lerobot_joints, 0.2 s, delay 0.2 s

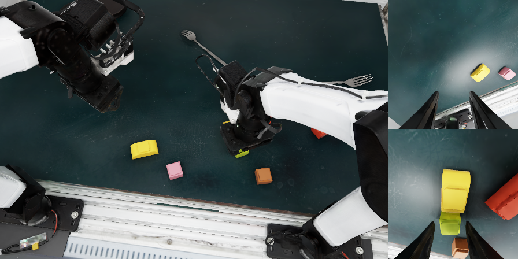R joints 39 92 53 -50 0 12, 203 -137 28, 2 1 -100, 47 -88 0, 51. L joints -30 78 64 -65 0 0, 230 175 134, 16 -9 -98, -49 -87 0, 54. Camera -106 -56 700, 45 5 -89, 12 -99 1
{"right_j1.pos": 39.4, "right_j2.pos": 92.5, "right_j3.pos": 53.0, "right_j4.pos": -49.7, "right_j5.pos": 0.3, "right_j6.pos": 11.8, "right_grip.pos": 55, "left_j1.pos": -29.8, "left_j2.pos": 78.2, "left_j3.pos": 64.1, "left_j4.pos": -64.8, "left_j5.pos": -0.4, "left_j6.pos": -0.2, "left_grip.pos": 58}

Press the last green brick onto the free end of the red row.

{"right_j1.pos": 39.5, "right_j2.pos": 93.8, "right_j3.pos": 51.8, "right_j4.pos": -48.9, "right_j5.pos": 0.3, "right_j6.pos": 12.3, "right_grip.pos": 12, "left_j1.pos": -29.8, "left_j2.pos": 78.2, "left_j3.pos": 64.1, "left_j4.pos": -64.8, "left_j5.pos": -0.4, "left_j6.pos": -0.2, "left_grip.pos": 57}
